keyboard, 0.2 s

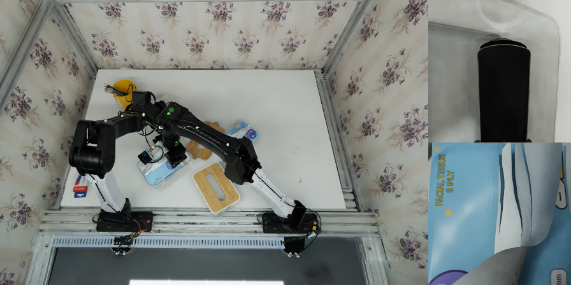R -173 847 373, -23 95 -21, -63 2 78, 74. L -210 912 612, 39 72 58, 65 -66 38, 26. Camera 965, 0 89 46, 100 1 0

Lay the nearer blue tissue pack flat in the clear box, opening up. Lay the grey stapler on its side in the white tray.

R> a1 f13 s1 l2 x41 L> f4 l1 x26
